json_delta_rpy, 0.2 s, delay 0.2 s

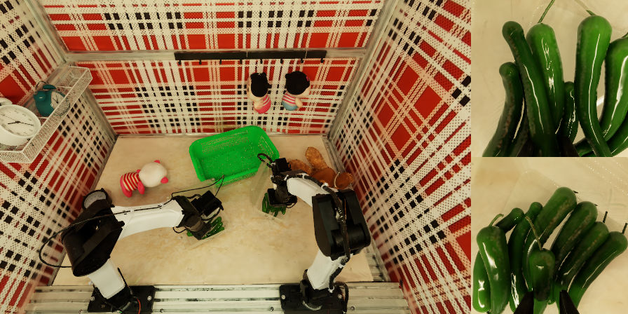R 330 -239 41, 20 -1 -98, 9 -100 3, 24. L 233 77 31, 24 0 -97, -67 -72 -16, 23. Camera -122 -65 877, 64 0 -77, -1 -100 -1

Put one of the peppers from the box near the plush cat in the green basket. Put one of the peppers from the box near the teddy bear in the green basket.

{"right": {"position": {"x": -0.5, "y": 0.1, "z": 0.2}, "rotation": {"roll": 0.0, "pitch": -0.2, "yaw": 0.1}, "grip": 0.23}, "left": {"position": {"x": -0.4, "y": 0.0, "z": 0.4}, "grip": 0.23}}
